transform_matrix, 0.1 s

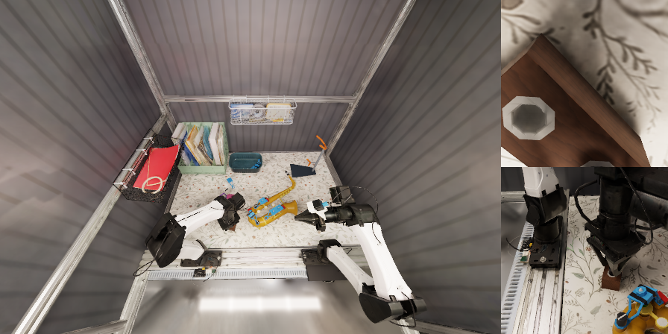R 94 -136 299, 1 96 -28, 100 -2 -2, 0. L 153 165 58, 0 0 -100, 56 -83 0, 31. Camera -125 54 897, 63 0 -77, -1 -100 -1
right matrix: 0.022 1.000 0.012 0.094 0.283 -0.017 0.959 -0.136 0.959 -0.017 -0.284 0.299; gripper: 0.000
left matrix: 0.828 0.561 0.001 0.153 0.561 -0.828 0.003 0.165 0.003 -0.001 -1.000 0.058; gripper: 0.031

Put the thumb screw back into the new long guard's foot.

right matrix: 0.021 1.000 0.012 0.094 0.283 -0.017 0.959 -0.136 0.959 -0.017 -0.283 0.299
left matrix: 0.840 0.543 0.009 0.156 0.543 -0.840 0.003 0.162 0.009 0.002 -1.000 0.053
